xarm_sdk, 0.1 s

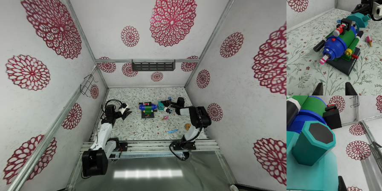R 375 -141 157, 35 93 -8, 25 -2 97, 5. L 263 186 187, 53 -76 -36, -82 -57 0, 30. Camera -137 65 878, 65 -1 -76, -2 -100 0
right.set_servo_cartesian([375.3, -141.4, 157.3, 94.5, -14.0, 158.3])
right.set_gripper_position(41)
left.set_servo_cartesian([262.9, 186.1, 187.1, -179.6, -68.6, -55.5])
left.set_gripper_position(275)

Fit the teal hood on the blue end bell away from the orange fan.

right.set_servo_cartesian([377.8, -130.4, 157.3, 94.3, -14.6, 158.2])
right.set_gripper_position(0)
